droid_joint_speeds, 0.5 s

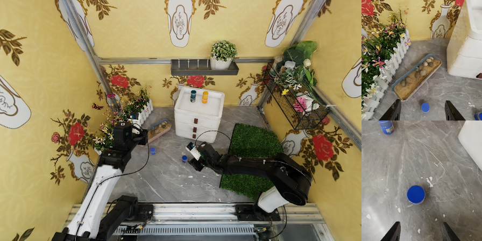R joints 50 91 43 1 1 1, 259 0 74, 45 52 -72, 76 -65 1, 52. L joints -9 53 52 -29 0 0, 316 259 280, 87 -13 -48, -14 -99 0, 52. Camera -129 59 875, 65 1 -76, 0 -100 -1

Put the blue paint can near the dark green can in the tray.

[0.00, 0.00, 0.00, 0.00, 0.00, 0.01, 0.44, 0.00, 0.00, 0.00, 0.00, 0.00, 0.00, 0.44]
